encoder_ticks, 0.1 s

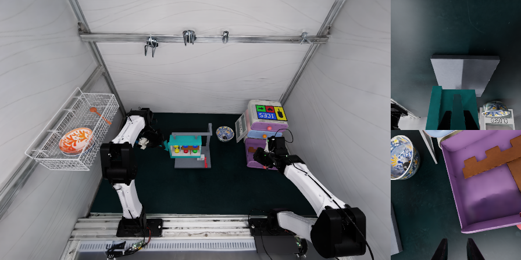R joints 4 66 44 -32 -3 32, 307 -277 138, 59 9 -80, -35 -87 -35, 22. L joints -2 111 97 -76 25 -92, 363 228 145, -2 -42 -91, 100 0 -2, 10. Camera -125 64 865, 64 -2 -76, -1 -100 1
2090,2798,2552,1688,2013,2416,22,2026,3306,3150,1179,2330,1007,10

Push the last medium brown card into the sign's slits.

2011,2867,2599,1658,1975,2223,29,2026,3306,3150,1179,2330,1007,0
